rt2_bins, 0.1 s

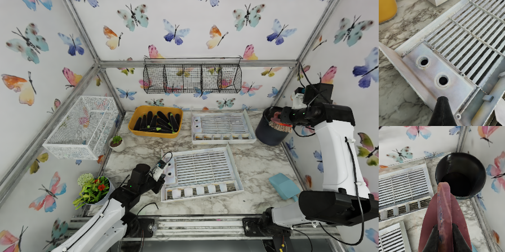R 384 -396 329, 64 -18 -75, -26 -97 1, 17. L 213 176 71, 56 -46 -69, -63 -77 0, 0. Camera -53 42 802, 63 0 -77, -1 -100 0

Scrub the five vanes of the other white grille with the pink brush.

0 120 136 127 128 129 131 255 128 128 128 128 128 127 255
